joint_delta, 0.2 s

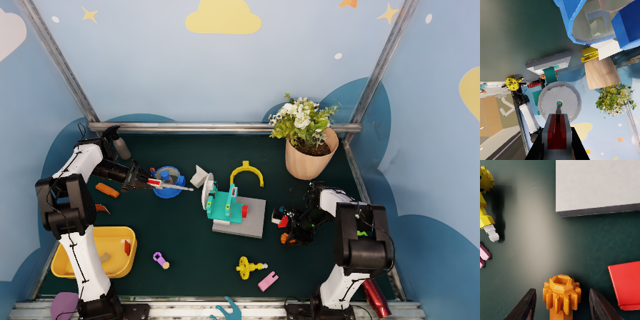R joints -3 100 53 -54 -31 -84, 243 -236 29, -13 52 -84, 96 -15 -24, 56. L joints 12 125 104 -90 58 -48, 385 240 152, -2 -87 -50, 95 -18 27, 22. Camera -117 -63 898, 63 0 -77, 0 -100 0

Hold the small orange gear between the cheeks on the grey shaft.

R501500485523499515501 L500500500500500500478
